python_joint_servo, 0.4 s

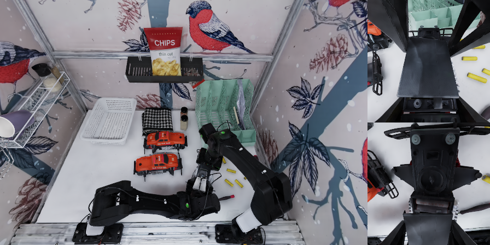R joints 26 89 76 -71 -4 44, 256 -162 143, 4 14 -99, -30 -94 -14, 54. L joints -81 115 76 -12 -52 -47, 193 -142 106, 83 -26 -49, -29 -96 2, 62. Camera -117 -41 903, 64 -2 -77, 1 -100 3
right.servo_j([0.455, 1.562, 1.330, -1.235, -0.069, 0.769])
right.gripper.move(0.054)
left.servo_j([-1.421, 2.012, 1.323, -0.215, -0.906, -0.812])
left.gripper.move(0.062)

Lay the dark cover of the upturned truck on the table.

right.servo_j([0.448, 1.556, 1.339, -1.239, -0.080, 0.757])
right.gripper.move(0.013)
left.servo_j([-1.414, 2.036, 1.299, -0.268, -0.879, -0.819])
left.gripper.move(0.021)
